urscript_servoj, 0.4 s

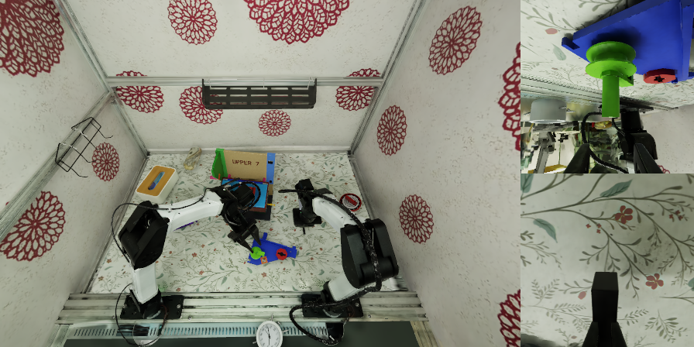R joints 14 90 56 -49 1 12, 286 -239 61, 16 0 -99, 3 -100 0, 6. L joints -46 111 81 -56 45 -90, 174 -42 109, -46 -52 -72, 69 -72 7, 33. Camera -130 -64 879, 64 0 -77, -1 -100 0
servoj([0.2374, 1.5760, 0.9773, -0.8530, 0.0231, 0.2175]) # right
rq_move(239) # right
servoj([-0.7963, 1.9347, 1.4108, -0.9816, 0.7865, -1.5793]) # left
rq_move(164) # left

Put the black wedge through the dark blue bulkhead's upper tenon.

servoj([0.2374, 1.5760, 0.9773, -0.8519, 0.0233, 0.2175]) # right
rq_move(255) # right
servoj([-0.7776, 1.7416, 1.3126, -0.9025, 0.7575, -1.5261]) # left
rq_move(123) # left
